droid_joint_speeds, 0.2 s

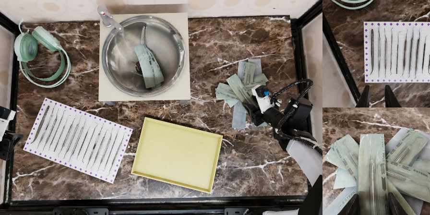R joints -15 109 50 4 -33 -35, 417 -319 25, 60 41 -69, 53 -84 -4, 42. L joints 39 96 79 -64 16 58, 293 482 151, 30 -12 -95, -34 -94 1, 20. Camera 282 2 885, 13 1 -99, -1 -100 -2

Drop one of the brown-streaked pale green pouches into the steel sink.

[0.04, -0.40, 0.30, -0.67, 0.03, 0.05, 0.70, 0.00, 0.00, 0.00, 0.00, 0.00, 0.00, 0.78]
